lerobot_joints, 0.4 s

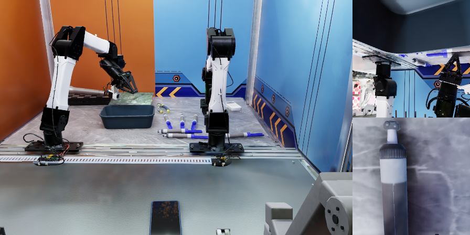R joints -1 90 46 -31 3 2, 298 -318 28, 26 -5 -96, -7 -100 3, 41. L joints -23 113 93 -73 52 -87, 290 44 162, -32 -71 -63, 92 -40 -2, 24. Camera -976 -165 491, 94 1 -34, 1 -100 0
{"right_j1.pos": -0.9, "right_j2.pos": 89.7, "right_j3.pos": 45.5, "right_j4.pos": -31.4, "right_j5.pos": 3.2, "right_j6.pos": 2.3, "right_grip.pos": 44, "left_j1.pos": -22.5, "left_j2.pos": 113.3, "left_j3.pos": 93.1, "left_j4.pos": -73.2, "left_j5.pos": 52.2, "left_j6.pos": -87.3, "left_grip.pos": 26}

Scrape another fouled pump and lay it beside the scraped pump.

{"right_j1.pos": -0.4, "right_j2.pos": 86.5, "right_j3.pos": 45.2, "right_j4.pos": -27.2, "right_j5.pos": 1.8, "right_j6.pos": 2.3, "right_grip.pos": 45, "left_j1.pos": -22.5, "left_j2.pos": 113.3, "left_j3.pos": 93.1, "left_j4.pos": -73.2, "left_j5.pos": 52.2, "left_j6.pos": -87.3, "left_grip.pos": 0}
